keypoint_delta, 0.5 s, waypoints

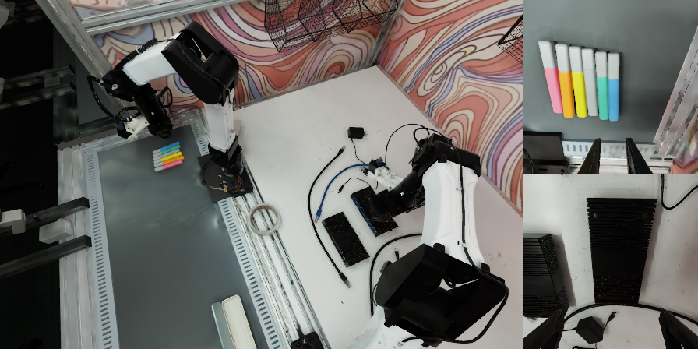R 334 620 223, -1 100 -3, 92 2 38, 89. L -317 639 493, 0 100 0, -46 0 89, 23. Camera 710, 0 88 47, 100 0 0

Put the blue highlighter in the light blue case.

R500500500496500498504500502 L530552518504500494500499502
